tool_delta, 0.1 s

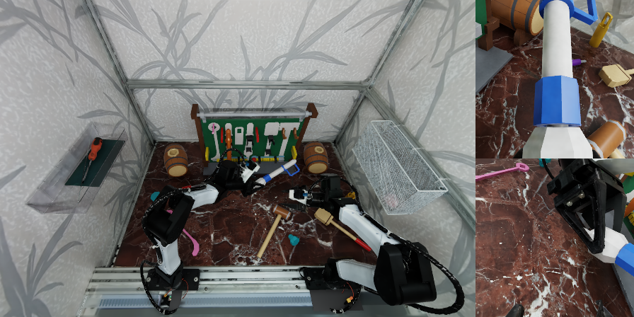R 202 718 384, -89 38 26, 13 -35 93, 49. L 106 741 467, 91 34 23, 33 -27 -90, 38. Camera 883, 1 77 64, 100 -1 0

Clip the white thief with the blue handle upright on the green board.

R515514492486511512501 L555507496488522505462
